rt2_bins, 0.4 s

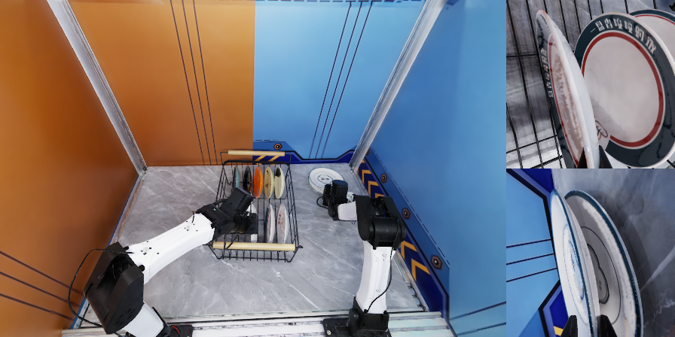R 553 -368 44, 87 -18 -47, -46 10 -88, 15. L 296 6 160, 35 -47 -81, -24 -88 40, 6. Camera -99 34 852, 70 -4 -71, -4 -100 1

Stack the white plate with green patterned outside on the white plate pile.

0 99 136 145 128 130 134 216 128 132 160 129 128 128 251
